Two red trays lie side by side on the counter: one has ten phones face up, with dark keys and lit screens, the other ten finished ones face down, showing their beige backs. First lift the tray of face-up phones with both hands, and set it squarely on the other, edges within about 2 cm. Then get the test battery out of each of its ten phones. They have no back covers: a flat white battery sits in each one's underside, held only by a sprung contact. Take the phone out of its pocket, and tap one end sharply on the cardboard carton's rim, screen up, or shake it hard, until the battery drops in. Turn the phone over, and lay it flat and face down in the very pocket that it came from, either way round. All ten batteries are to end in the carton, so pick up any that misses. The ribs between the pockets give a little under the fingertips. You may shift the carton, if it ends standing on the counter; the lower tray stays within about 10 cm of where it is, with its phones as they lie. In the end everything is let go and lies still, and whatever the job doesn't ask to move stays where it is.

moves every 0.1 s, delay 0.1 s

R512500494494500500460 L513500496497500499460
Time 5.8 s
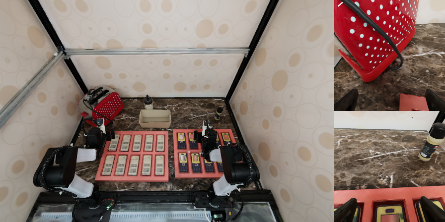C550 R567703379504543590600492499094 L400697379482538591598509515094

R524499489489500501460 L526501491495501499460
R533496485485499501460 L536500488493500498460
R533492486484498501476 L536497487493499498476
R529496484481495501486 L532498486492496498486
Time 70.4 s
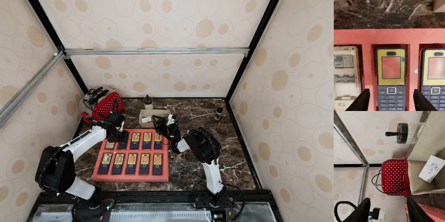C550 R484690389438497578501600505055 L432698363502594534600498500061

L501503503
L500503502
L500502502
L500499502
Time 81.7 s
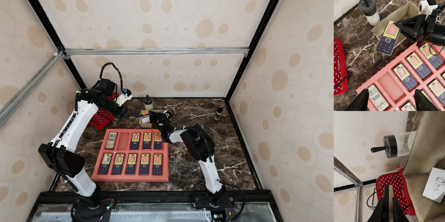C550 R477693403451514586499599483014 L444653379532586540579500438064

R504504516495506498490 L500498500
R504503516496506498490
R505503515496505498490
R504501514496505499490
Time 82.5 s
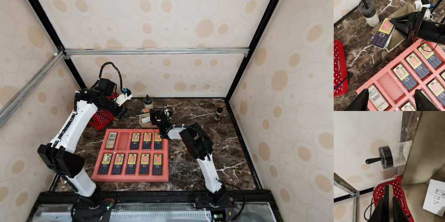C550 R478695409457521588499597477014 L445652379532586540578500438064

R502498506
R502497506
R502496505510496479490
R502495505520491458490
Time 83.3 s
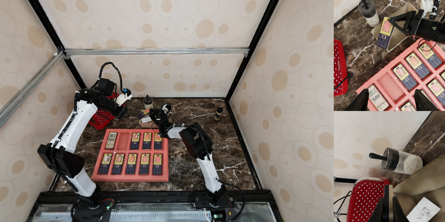C550 R479693411457519588545589503014 L445652379532586540578500438064

R505507500478511537490
R504506500470515555490
R503504500486507523490
R502503499505498487490
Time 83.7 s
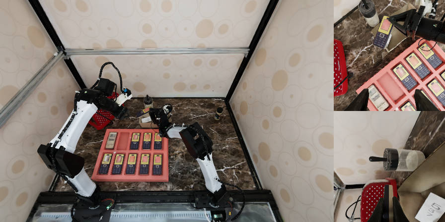C550 R478693411458520589520597488014 L445652379532586540578500438064

R502503499520490456490
R502502500529485439490
R501502499512493472490
R501502499494503509490
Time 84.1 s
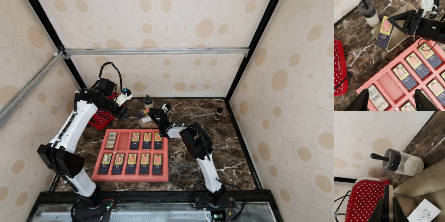C550 R479692412457518588546589504014 L445652379532586540578500438064

R504508499477511538490
R504507499469515556490
R503504499487507524490
R503503499505497487490
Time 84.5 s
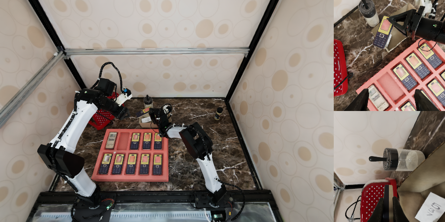C550 R478693411458520589520597487014 L445652379532586540578500438064

R502503499520489456490
R502503499529485439490
R502503499512493472490
R502503499494503509490
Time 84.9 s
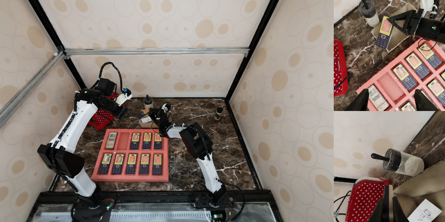C550 R479692412457518588546589504014 L445652379532585540578500438064

R504508499477511538490
R504507499469515556490
R503504499487507524490
R503503499505497487490
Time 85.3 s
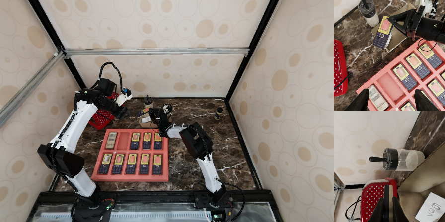C550 R478693411458520589520597487014 L445652379532585540578500438064

R502503499520489456490
R502503499529485439490
R502503499513493472490
R502503499494503509490
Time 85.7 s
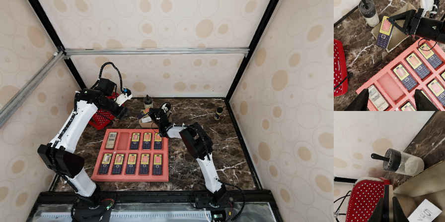C550 R479692412457518588546589504014 L445652379532585540578500438064

R504508499477511538490
R504507499469515555490
R503506499486507523490
R502505499505497487490
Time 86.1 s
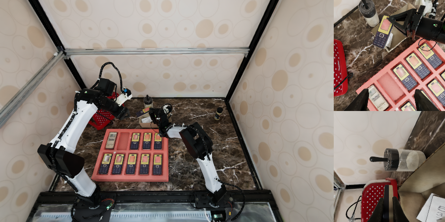C550 R478693411458520589520597488014 L445652379532585540578500438064

R502504499520489455490
R502504499528485439490
R502504499512493472490
R502504499494503509490
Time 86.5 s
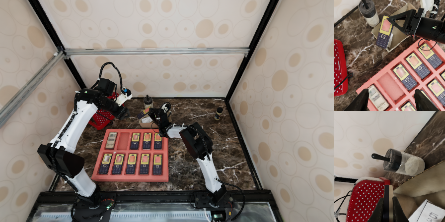C550 R479692412457518588546589504014 L445652379532586540578500438064

R504508499478511538490
R504508499469515555490
R503507499475512544490
R503506498483508528490
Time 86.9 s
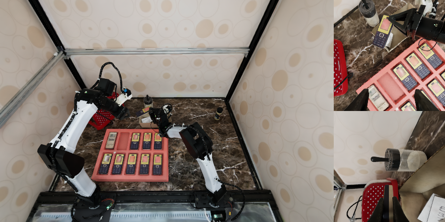C550 R478693411458519589518598487014 L445652379532586540578500438064

R502505498491504514490
R502505499495502506490
R502505499497501502490
R502505499
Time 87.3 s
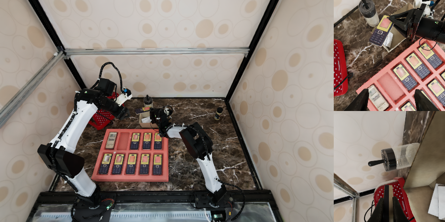C550 R478693411459521589500597477014 L445652379532586540578500438064

R502505499
R502504499
R502503498
R501503499
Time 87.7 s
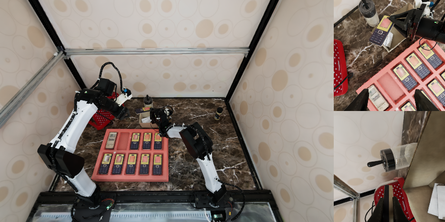C550 R478694411459521589499597476014 L445652379532586540578500438064

R501502499
hold
hold
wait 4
R495488490504498498490
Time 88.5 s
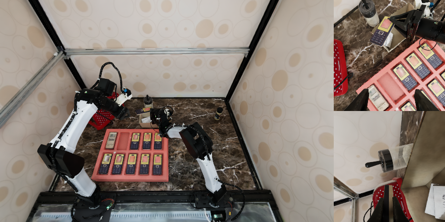C550 R478695410460522589500597475014 L445652379532586540578500438064

R491478480506496495490
R487466472509495494490
R485456477511495497490
R482445476513494498490
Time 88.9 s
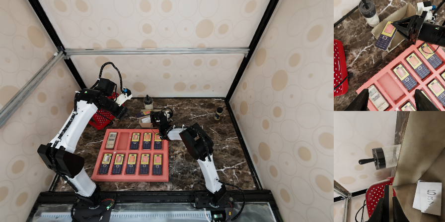C550 R478696405459525588508597476014 L445652379532586540578500438064

R484447474513495498490
R485450470513495496490
R487458476511496498490
R486459474511495497490
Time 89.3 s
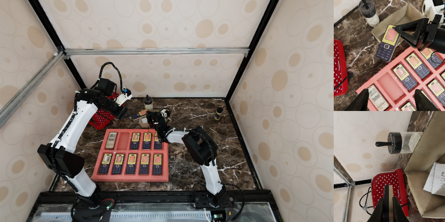C550 R474686398455519587514598486014 L445652379532586540578500438064

R486462470512495496490
R485465467516492493490
R483464466520490491490
R483465468522488490490
